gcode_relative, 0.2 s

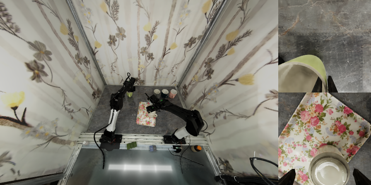R 268 -88 117, 29 19 -94, 46 -89 -4, 92. L 543 140 103, 42 -4 -91, 1 -100 5, 7. Camera -148 49 877, 65 0 -76, 1 -100 2

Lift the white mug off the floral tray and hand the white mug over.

T1 G91 G1 X-0.3 Y-0.8 Z-0.9 A0.0 B0.0 C0.0 S92.6
T2 G91 G1 X0.3 Y0.2 Z0.7 A0.0 B-0.2 C0.0 S0.0
